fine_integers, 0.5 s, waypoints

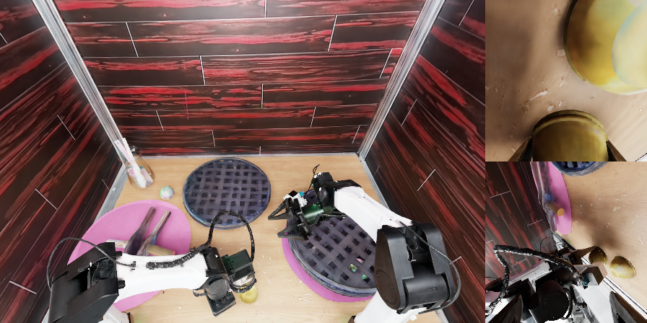R 273 -108 167, -12 90 -41, -25 -43 -87, 77. L 118 67 16, 0 1 -100, -86 -50 0, 59. Camera -75 -27 796, 70 3 -71, 2 -100 -3
27313,-10836,16736,-20000,1762,2842,7690,11793,6668,1554,-27173,15594,92,5879

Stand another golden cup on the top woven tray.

26608,-10329,17622,-19315,2254,3816,7592,11830,6669,1632,-27272,15636,10,5774
